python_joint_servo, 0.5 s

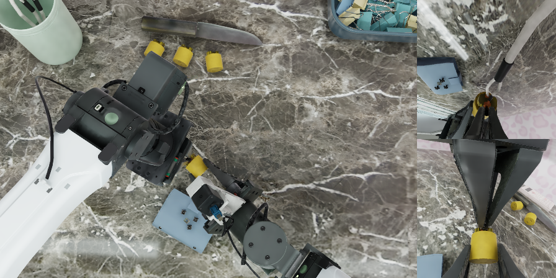R joints 52 98 25 54 11 -11, 277 -1 92, 72 61 -32, 69 -68 24, 31. L joints -34 112 92 -61 21 -96, 302 30 112, -8 -38 -92, 88 -46 11, 8. Camera 225 4 768, 16 -2 -99, -1 -100 2
right.servo_j([0.910, 1.707, 0.431, 0.947, 0.197, -0.194])
right.gripper.move(0.031)
left.servo_j([-0.586, 1.953, 1.603, -1.059, 0.359, -1.682])
left.gripper.move(0.008)

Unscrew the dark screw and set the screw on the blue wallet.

right.servo_j([0.910, 1.705, 0.431, 0.927, 0.214, -0.191])
right.gripper.move(0.000)
left.servo_j([-0.583, 1.949, 1.599, -1.057, 0.358, -1.683])
left.gripper.move(0.001)
